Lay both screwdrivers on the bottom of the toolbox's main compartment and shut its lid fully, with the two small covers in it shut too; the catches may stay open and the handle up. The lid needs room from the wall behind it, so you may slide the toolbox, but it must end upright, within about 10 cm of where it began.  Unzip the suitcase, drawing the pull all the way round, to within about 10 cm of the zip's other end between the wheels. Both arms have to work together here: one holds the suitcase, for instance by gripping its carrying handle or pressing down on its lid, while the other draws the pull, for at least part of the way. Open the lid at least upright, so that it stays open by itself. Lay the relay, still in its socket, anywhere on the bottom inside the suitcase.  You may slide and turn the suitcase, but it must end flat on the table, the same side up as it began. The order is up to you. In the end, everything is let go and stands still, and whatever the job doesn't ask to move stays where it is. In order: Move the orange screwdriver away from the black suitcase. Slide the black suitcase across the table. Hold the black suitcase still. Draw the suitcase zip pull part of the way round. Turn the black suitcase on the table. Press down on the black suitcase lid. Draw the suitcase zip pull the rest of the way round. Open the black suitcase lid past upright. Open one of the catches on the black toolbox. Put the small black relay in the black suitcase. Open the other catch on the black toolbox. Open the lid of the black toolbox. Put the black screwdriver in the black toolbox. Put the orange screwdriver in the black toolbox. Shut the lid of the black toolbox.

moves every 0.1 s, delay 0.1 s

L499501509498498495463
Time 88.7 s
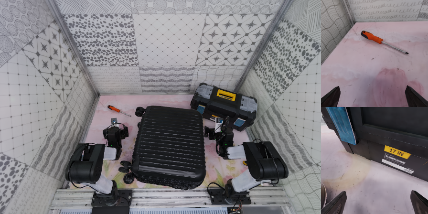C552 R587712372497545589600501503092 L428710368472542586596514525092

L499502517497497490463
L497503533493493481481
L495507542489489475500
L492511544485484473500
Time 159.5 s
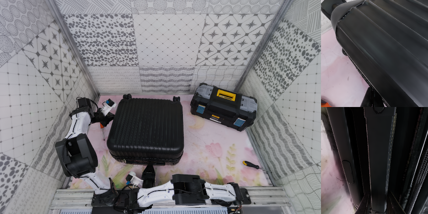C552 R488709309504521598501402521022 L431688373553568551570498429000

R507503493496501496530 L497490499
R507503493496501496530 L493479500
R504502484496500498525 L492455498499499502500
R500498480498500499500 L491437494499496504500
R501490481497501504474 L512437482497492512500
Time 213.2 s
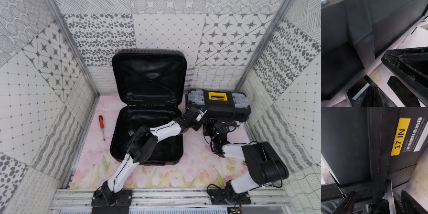C552 R575699378492531595498595469065 L565703378562558552565500424000

R526501500500515494500 L464601475479499526500
R522501500500513495500 L464600474479500526500
R518501500500511496500 L465599474480500526500
R514501499500508497500 L465599474480500526500
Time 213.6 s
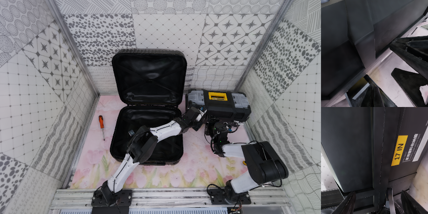C552 R578699378499531595498595469065 L565703378562559552565499424000

R510500499500506497500 L465599474480500526500
R507500500500504498500 L464599474480500526500
R504500500 L464599474481500525500
L464599474481500525500
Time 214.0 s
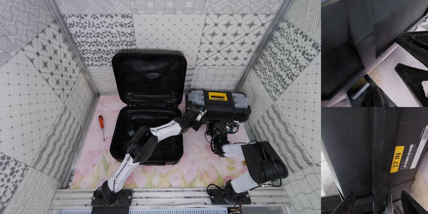C552 R581699378506531595499595469065 L565703378562559552565499424000

L464599474481500525500
R500500508 L464599474481500525500
R500500516 L465599474481500525500
R500497518501499501500 L464605464478503527500
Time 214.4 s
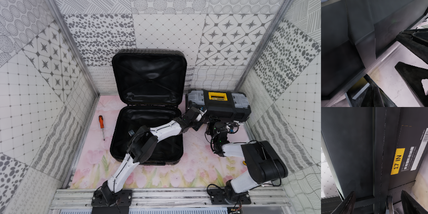C552 R582699380507531595499595469065 L565703378562559552565499424000

R499495515502499501500 L463612455474505529500
R499492512503498501500 L461625436468508533500
R499489515504499501500 L459637418462512537500
R499485518505499502500 L457643409460514538500
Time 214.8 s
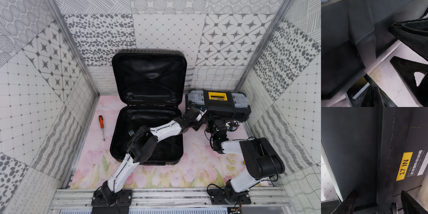C552 R582699383508530595499595470064 L565703378562559552566498425000

R500482520506499502500 L456649400457516540500
R500482517506499502500 L456646402458515540500
R499482515506499502500 L455645403458515540500
R499482514506499502500 L455646403458515540500
